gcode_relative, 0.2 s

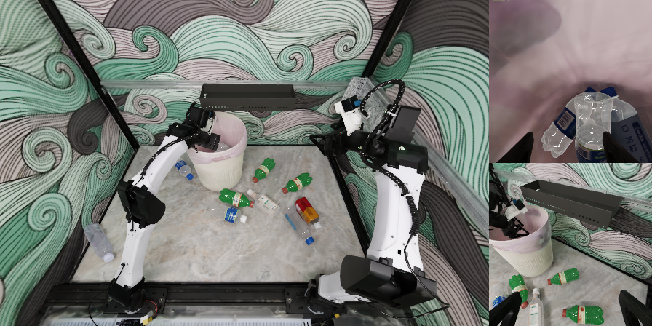R 392 -308 418, 77 53 -35, 57 -82 0, 94. L 569 91 218, 67 -15 -73, -31 -94 -10, 71. Camera -59 -63 801, 65 0 -76, 0 -100 0

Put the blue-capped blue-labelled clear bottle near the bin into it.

T2 G91 G1 X-7.3 Y-2.7 Z23.7 A-0.3 B-2.0 C0.4 S72.4
